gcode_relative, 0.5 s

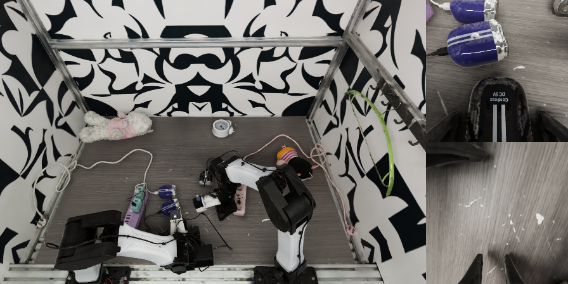R 212 -98 23, -30 18 -94, 94 23 -25, 26. L 153 52 13, 71 13 -70, 18 -98 0, 88. Camera -132 -67 891, 63 0 -78, 0 -100 0

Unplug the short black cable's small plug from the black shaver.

T1 G91 G1 X-5.3 Y8.6 Z31.4 A3.6 B-5.3 C1.7 S25.8
T2 G91 G1 X0.5 Y-0.5 Z65.4 A-15.6 B-1.2 C-0.2 S88.4
